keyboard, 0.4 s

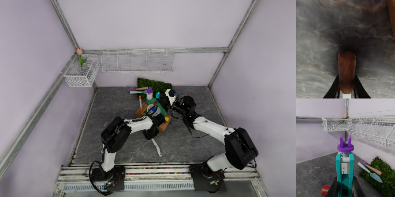R 67 595 481, -85 -1 53, 53 0 85, 21. L 17 871 344, 0 100 3, 87 -1 50, 19. Camera 888, 0 78 63, 100 0 0

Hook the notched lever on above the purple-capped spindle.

R> x7 L> a13 r46 s8 i1 e1 j1 x19
